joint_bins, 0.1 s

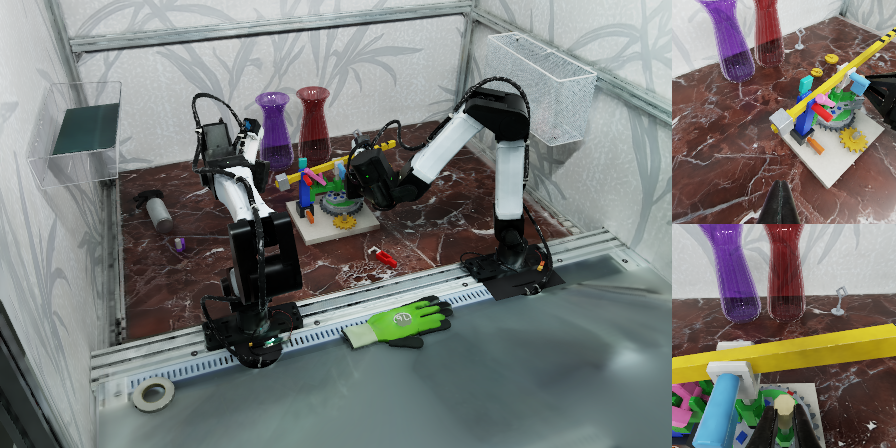R joints 61 99 42 30 56 25, 313 -30 127, 96 3 -27, 2 -100 -3, 12. L joints 3 41 38 -32 35 22, 248 219 219, 70 -54 -47, -61 -79 0, 0. Camera -805 397 861, 76 -26 -60, -32 -95 0

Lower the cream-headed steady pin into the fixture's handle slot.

128 130 127 131 128 128 0 128 128 128 128 128 128 0
